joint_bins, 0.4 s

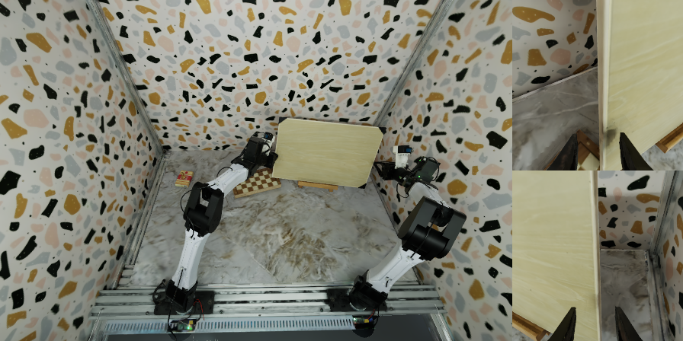R joints -35 109 79 -2 -47 -12, 485 -494 198, 89 27 -37, 20 -96 -20, 36. L joints -28 132 110 -6 12 -6, 565 -32 167, 66 -59 -46, -57 -80 19, 37. Camera -117 75 888, 63 -3 -77, -2 -100 2

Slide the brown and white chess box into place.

118 93 104 101 125 114 99 126 95 89 128 114 121 99
